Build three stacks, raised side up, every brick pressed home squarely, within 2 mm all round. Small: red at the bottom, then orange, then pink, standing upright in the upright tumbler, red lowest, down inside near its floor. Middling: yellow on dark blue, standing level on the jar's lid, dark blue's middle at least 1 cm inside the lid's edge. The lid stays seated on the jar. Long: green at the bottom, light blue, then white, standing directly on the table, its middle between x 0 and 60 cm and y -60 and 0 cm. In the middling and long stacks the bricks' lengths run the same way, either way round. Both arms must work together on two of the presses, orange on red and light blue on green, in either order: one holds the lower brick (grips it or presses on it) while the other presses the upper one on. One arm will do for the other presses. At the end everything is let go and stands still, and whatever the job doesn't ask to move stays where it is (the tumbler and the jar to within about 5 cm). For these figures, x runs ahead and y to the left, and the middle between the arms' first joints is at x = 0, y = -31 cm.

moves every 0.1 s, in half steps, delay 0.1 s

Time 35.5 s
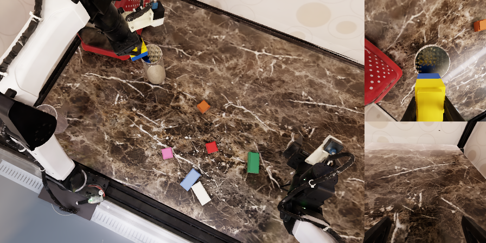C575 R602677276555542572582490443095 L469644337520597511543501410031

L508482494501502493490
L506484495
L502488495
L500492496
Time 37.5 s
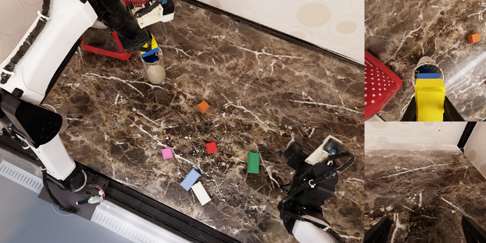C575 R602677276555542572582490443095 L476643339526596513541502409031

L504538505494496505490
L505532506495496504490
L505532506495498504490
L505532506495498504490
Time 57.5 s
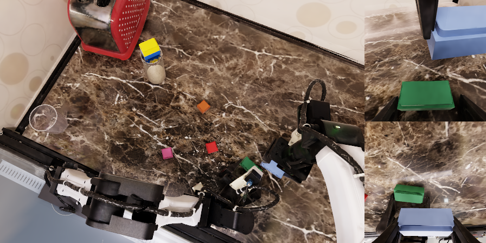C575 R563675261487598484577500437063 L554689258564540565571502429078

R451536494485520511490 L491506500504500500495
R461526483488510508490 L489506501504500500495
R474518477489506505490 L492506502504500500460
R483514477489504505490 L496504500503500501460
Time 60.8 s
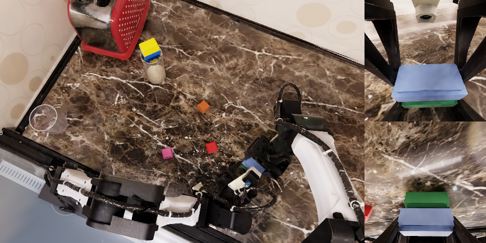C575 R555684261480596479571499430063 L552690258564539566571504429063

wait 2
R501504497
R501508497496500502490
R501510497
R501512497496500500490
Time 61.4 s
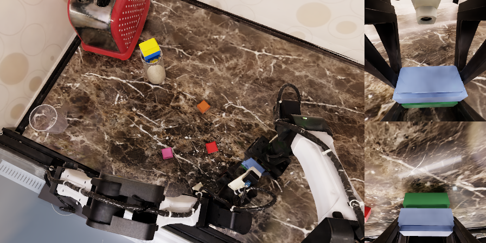C575 R555685260480595477571498430063 L552690258564539566571503429063

R501510497496500500490
R501514497494500501490
R501514497
R501512497
R501512497
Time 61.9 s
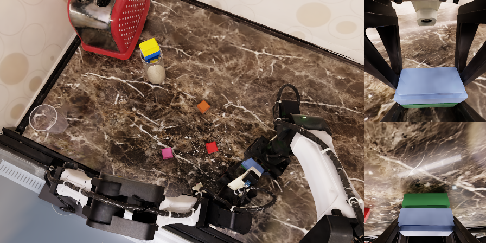C575 R555685260480595477571498430063 L552690258564539566571503429063

R501512497
R501512497
R501512497
R501512497
R501512497
R501512497
R501512497
R505522497499500498490
R508530498503500496490
R512540497502498495490
R516550497500498491490
R518556496498498490490
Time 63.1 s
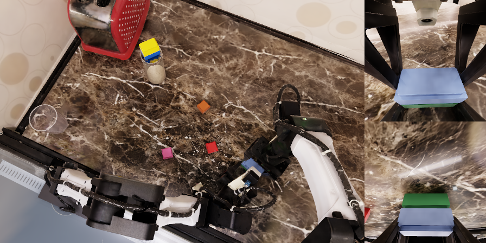C575 R555685260480596479571499430063 L552690258564539566571503429063

R519562493495498489490
R521560497495496489490
R521558497495496489490
R521560497495496489490
R521558497495498489490
R514542498497498493490
R508526498498500496490
R504516498500500500490
R499508498
R500508500
R500510500
R500508500
R500508500
R500510500
R500510500
R500510500
R500510500
R504522500
R509534500498500496490
R513544499497498493490
R517554499496498491490
R520560495495498489490
R522568496494496487490
R521566497494496487490
R522566499494496487490
R522566499495496489490
R522566499495496489490
R515546500497498493490
R509528500498500496490
R504516500497500499490
R499506498499500503490
R500508500
R500508500
R502508499
R502508499
R502508499
R500508500
R500510500
R502508499
R500508500 L500500500500500500514
R500508500 L500500500500500500506
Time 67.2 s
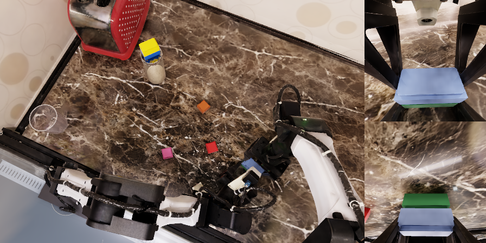C575 R555685260480596479571499430063 L552690258564539566570505429068

R500508500 L497500499
R500508500 L496500497496498495500
R500508500 L496500497496498495500
R500508500 L497500499496496495500
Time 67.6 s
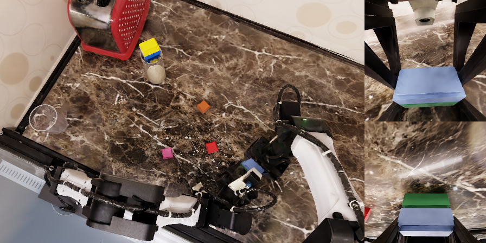C575 R555685260480596479571499430063 L552690258564539566570506429069

R500508500 L497500499496496495491
R500508500 L496500497496498495491
R500508500 L497500499496498495495
R500508500 L497500499496498495500
R500508500 L497500499496498495500
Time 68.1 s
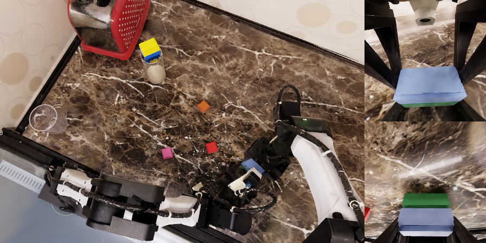C575 R555685260480596479571499430063 L552690258564539566570507429064

R500508500 L497500499496498495500
R501508502 L497500499496498495507
R501508502
R507520501498500496490
R512534501497498495490
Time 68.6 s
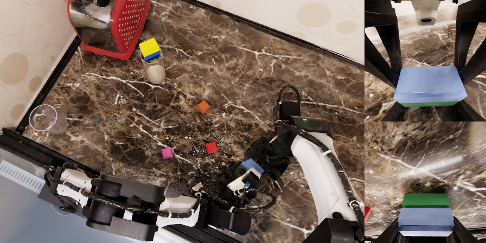C575 R554685260479595478571499430063 L552690257564539566571504429064

R513544500497498493490
R518554501497498488490
R521560497494498487490
R523568498493496485490
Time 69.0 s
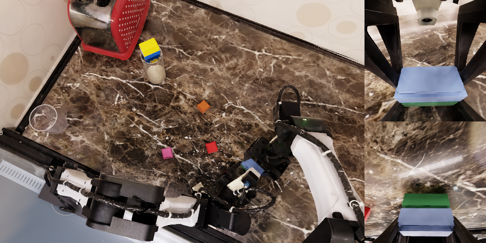C575 R554685260479595478571499430063 L552690257564539566571503430063

R523562498493496485490
R523562498496496486490
R523560498496496486490
R523558498496496486490
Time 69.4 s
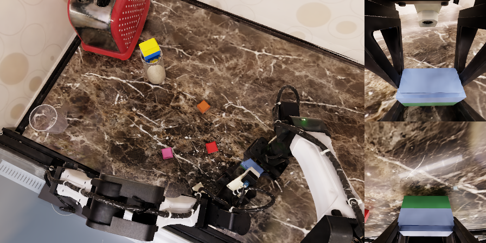C575 R554686260479595478571499430063 L552690257564539566571502430063

R516538501498498490490
R510520502499498494490
R504508500499500498490
R502498499500500500490
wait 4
R501500502500500500516 L500498500502502504514
R501500502500500500516 L500498500502500504514
R501500502502500499515 L502500499500500500509
hold
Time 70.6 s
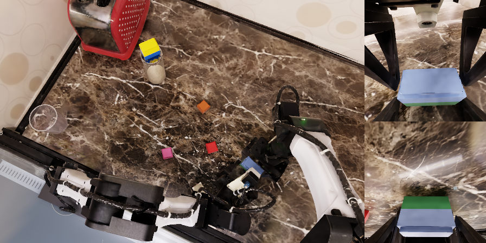C575 R554686260479595478571499430077 L552690258564539567570506429076

L504500498
R501496502 L504500498
R501496502 L497488495497500499500
R501496502 L490474493497500504500
R501496502 L477432484499502507500
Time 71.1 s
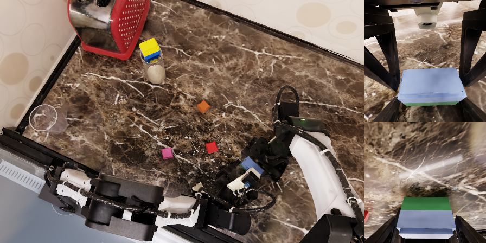C575 R554686260479595478571499430077 L551690258563540567570507429077

R501496502 L468390475498504505500
R501496502 L457360465496506491500
R501496502 L448352460492506477500
R496478491499502498500 L403414468493506485500
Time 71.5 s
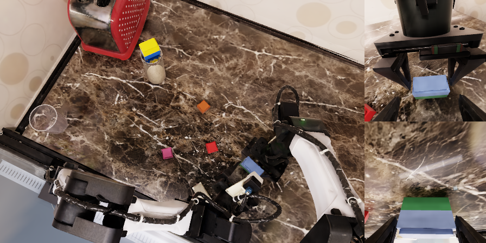C575 R554686260479595478571499430077 L545670252566540563567506426077

R490462483497502499500 L369470475497506495500
R463440482507516492510 L340512484502504504500
R440426484520528486510 L336518488502502504500
R402444464524538480506 L336512495503500501500
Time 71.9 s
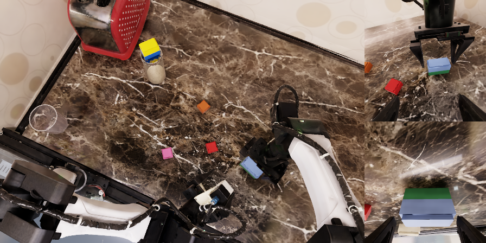C575 R550680258482597482568499427087 L521669247569542559561509421077

R379472448522546476500 L333508501504498500500
R372502438516544477500 L337508505504498500500
R375514439513542476500 L340508506505498497500
R397514455514536478500 L371500503501498493500
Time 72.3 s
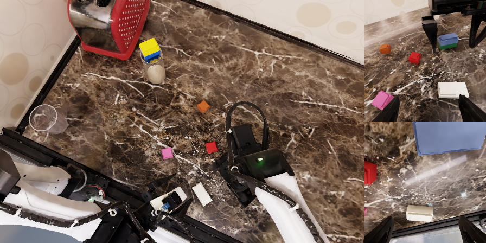C575 R527677246492599492561498421087 L495670244572543554555511417077

R413510465516532482500 L398496499499498487500
R445506481514524487500 L437492498496496486500
R465504492509518491500 L461494496496496486500
R487504501506514493500 L480494505497492488500
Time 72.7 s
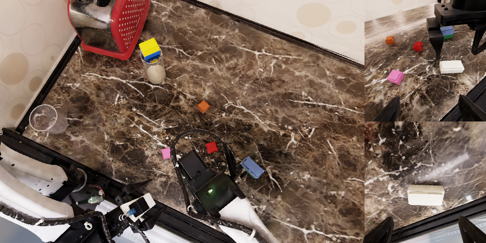C575 R514678239498600497555498416087 L482669240576542549552506415077

R496504506505510496500 L489492510499492489500
R500504509503506496500 L495492513500492491500
R502504508 L498492510503494492500
R502504508 L499492507503496492500
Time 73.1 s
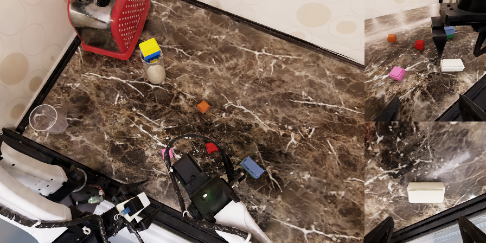C575 R513678239499600498552499414087 L481669241576542550553504416077

R502504508 L501492506503496492500
R501504506 L501494506502496495500
R499502507 L500498504
R498500505
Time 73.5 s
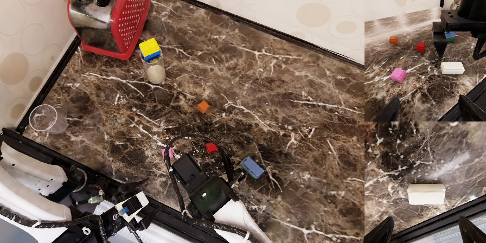C575 R514678239500600498551498414087 L481668241576539551555503416077

R498498505
hold
hold
hold
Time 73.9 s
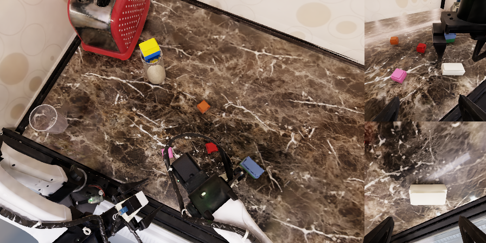C575 R513678240500600499551499414087 L481668242576538552555503417077

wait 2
R493514510506500504500
R488526521511500508500
R495548513507500506500
R508564498500500500500
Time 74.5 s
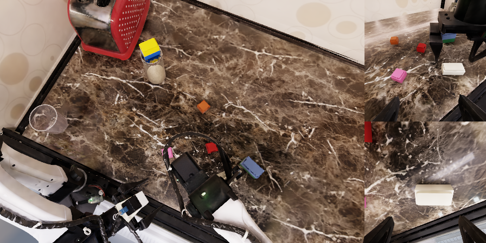C575 R512680242497600503551504414087 L481668242576538552555503417077

R515564489496500497500
R516554488496500495500
R514538491
R512528492496498497500
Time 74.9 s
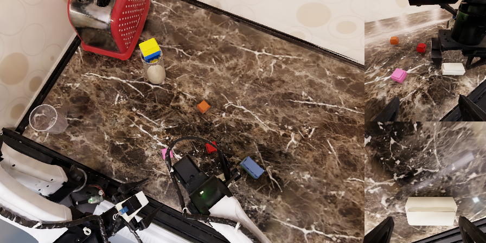C575 R513689240499600500551500414087 L481668242576538552555503417077

R511518490
R510512493
R509510491
R511510490
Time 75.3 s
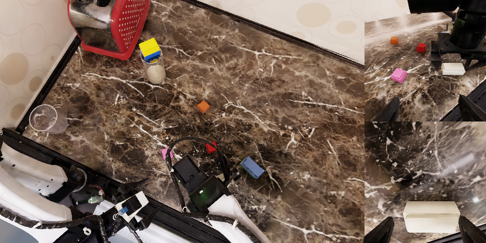C575 R513690241499600500551501414087 L481668242576538552555503417077

R511510490496498497494
R511510490496498497494
R509508491
R506504495
R503502496
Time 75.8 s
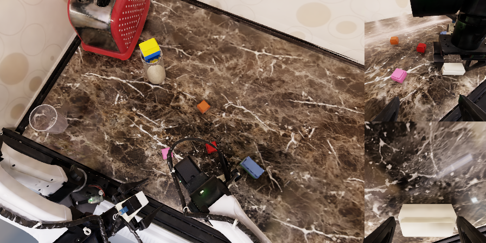C575 R514691239500600499552499414082 L481668242576538552555503417077

hold
R502500499500500500460
R500500500500502500460
R500500500500502500460
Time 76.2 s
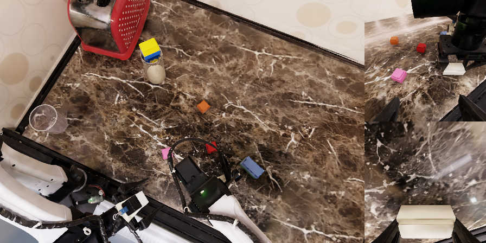C575 R515691239501600499552499415062 L481668242576538552555503417077

R500500500500502500460
R500500500500502500460
R500500500500502500460
hold
